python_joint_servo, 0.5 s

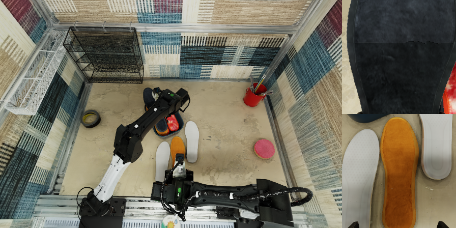R joints 84 91 60 -53 40 81, 142 -31 117, 64 0 -77, -1 -100 -1, 68. L joints -38 144 141 -86 -36 -63, 440 83 114, 35 46 -82, 48 -84 -26, 64. Camera -19 -8 910, 49 2 -87, 2 -100 -1
right.servo_j([1.464, 1.584, 1.053, -0.924, 0.705, 1.417])
right.gripper.move(0.068)
left.servo_j([-0.671, 2.513, 2.455, -1.507, -0.620, -1.108])
left.gripper.move(0.064)

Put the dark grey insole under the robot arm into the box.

right.servo_j([1.346, 1.706, 0.881, -0.555, 0.697, 1.269])
right.gripper.move(0.073)
left.servo_j([-0.667, 2.498, 2.290, -1.352, -0.609, -1.102])
left.gripper.move(0.058)
